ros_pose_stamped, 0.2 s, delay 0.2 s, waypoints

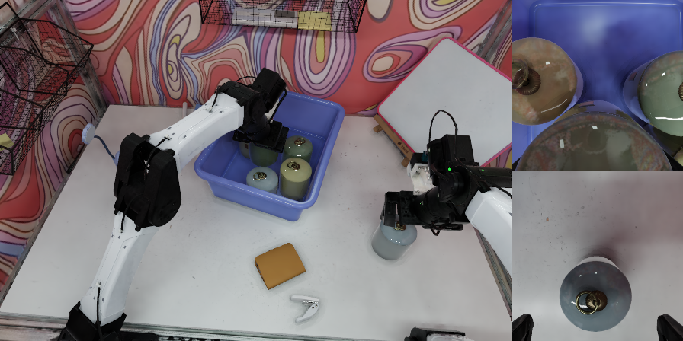R 264 -304 140, 36 0 -93, -1 -100 0, 93. L 489 14 120, 44 -15 -88, -31 -95 1, 80. Camera -123 -3 736, 64 4 -77, 6 -100 0
right_pose: {position: {x: 0.2642, y: -0.3035, z: 0.1402}, orientation: {x: -0.983, y: 0.003, z: -0.183, w: 0.000}}
right_gripper: {position: 0.0931}
left_pose: {position: {x: 0.4891, y: 0.0137, z: 0.1200}, orientation: {x: 0.958, y: -0.153, z: 0.237, w: 0.042}}
left_gripper: {position: 0.0795}

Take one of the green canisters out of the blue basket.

right_pose: {position: {x: 0.2636, y: -0.3038, z: 0.1404}, orientation: {x: -0.983, y: 0.006, z: -0.181, w: -0.002}}
right_gripper: {position: 0.0936}
left_pose: {position: {x: 0.4891, y: 0.0137, z: 0.1700}, orientation: {x: 0.959, y: -0.157, z: 0.234, w: 0.039}}
left_gripper: {position: 0.0682}
